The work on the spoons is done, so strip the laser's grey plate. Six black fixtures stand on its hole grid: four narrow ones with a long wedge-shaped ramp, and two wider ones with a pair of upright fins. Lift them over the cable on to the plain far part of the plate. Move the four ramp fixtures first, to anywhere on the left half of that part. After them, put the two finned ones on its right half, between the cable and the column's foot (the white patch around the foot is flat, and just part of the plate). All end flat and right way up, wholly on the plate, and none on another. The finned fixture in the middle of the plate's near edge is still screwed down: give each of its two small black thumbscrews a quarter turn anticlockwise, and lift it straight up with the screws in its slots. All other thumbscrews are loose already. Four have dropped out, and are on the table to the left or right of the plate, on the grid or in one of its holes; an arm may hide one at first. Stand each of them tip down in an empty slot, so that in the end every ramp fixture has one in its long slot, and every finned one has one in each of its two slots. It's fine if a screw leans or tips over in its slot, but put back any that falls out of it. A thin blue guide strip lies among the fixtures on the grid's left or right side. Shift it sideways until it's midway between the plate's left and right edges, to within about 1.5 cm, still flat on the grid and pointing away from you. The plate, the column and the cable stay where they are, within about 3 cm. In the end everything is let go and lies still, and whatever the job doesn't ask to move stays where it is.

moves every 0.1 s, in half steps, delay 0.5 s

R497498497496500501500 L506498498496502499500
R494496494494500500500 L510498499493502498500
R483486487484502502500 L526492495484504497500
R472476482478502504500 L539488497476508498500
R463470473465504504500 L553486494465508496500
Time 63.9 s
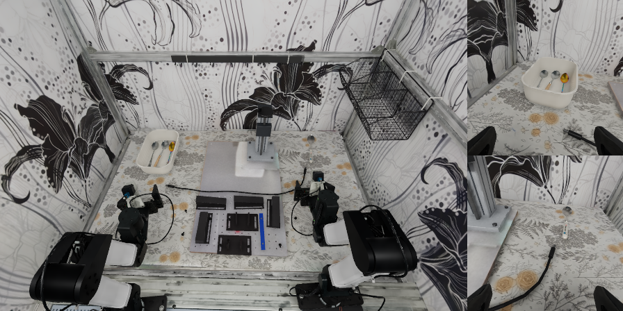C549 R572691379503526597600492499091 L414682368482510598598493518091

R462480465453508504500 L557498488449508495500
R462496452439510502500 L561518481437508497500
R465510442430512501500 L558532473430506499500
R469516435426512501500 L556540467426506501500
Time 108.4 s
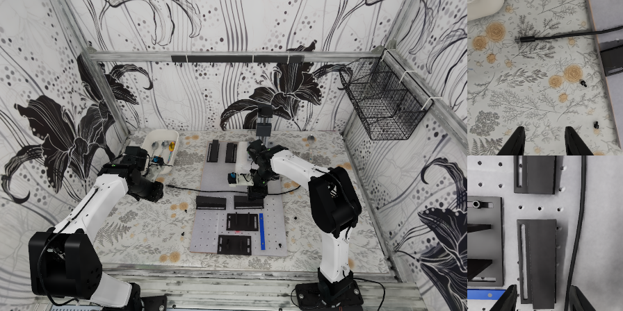C549 R513700370468595500500500600045 L429684362511594532595500467038

R491520482492494501500
R493520479492494501500
R494518483494496500500
R497510486
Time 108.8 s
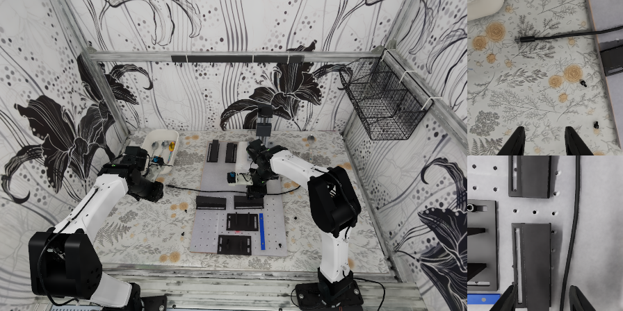C549 R512700371467595502500498600045 L429684362511594532595500467038

R498502494
hold
hold
hold
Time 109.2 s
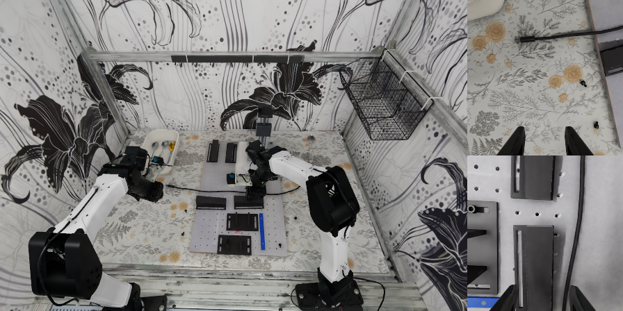C549 R511702369467595499498500600045 L429684362511594532595500467038

hold
R501506502
R501510502
R501524504
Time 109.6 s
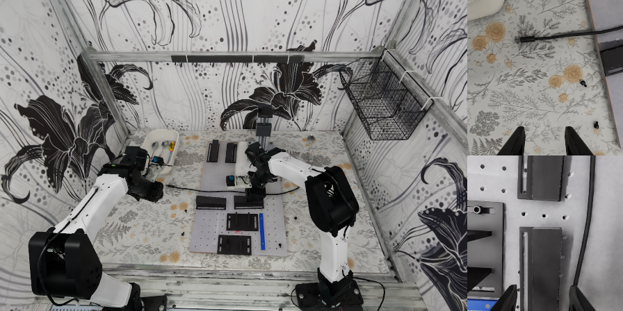C549 R511703369467594498497501600045 L429684362511594532595500467038

R500536506
R501544508
R501544508
R501528508
R500516511
R500504511
R501502508
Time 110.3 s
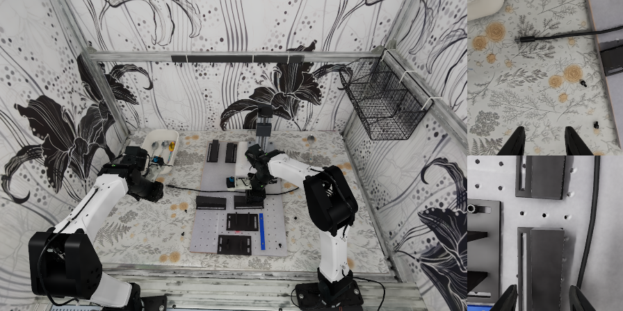C549 R511707369467594497497502600045 L429684362511594532595500467038

R502502506
R504504505
R503504503501500502495
R503502503501500502495
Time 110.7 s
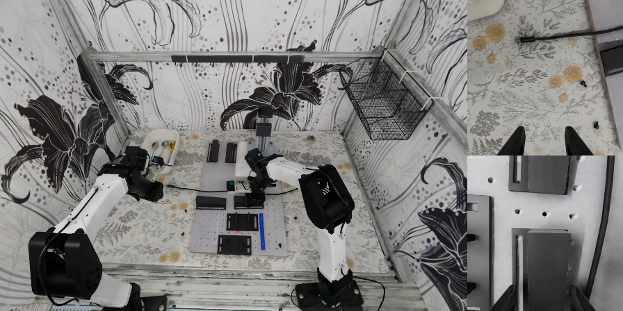C549 R511711369467594498497501600045 L429684362511594532595500467038

R501500502500500500490
R500498500500500500490
R500498500500500500490
R500498500500500500490
